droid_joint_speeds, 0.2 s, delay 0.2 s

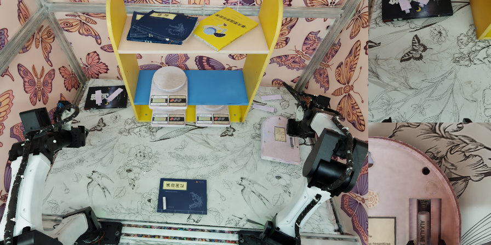R joints -22 114 81 -34 -5 -13, 429 -460 51, 39 -5 -92, -14 -99 0, 18. L joints 21 60 53 -41 14 16, 289 374 200, 69 0 -72, 1 -100 0, 60. Camera -98 -27 848, 57 4 -82, 6 -100 -1

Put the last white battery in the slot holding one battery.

[0.21, -0.15, 0.15, -0.36, 0.10, 0.38, 0.81, 0.00, 0.00, 0.00, 0.00, 0.00, 0.00, 0.35]
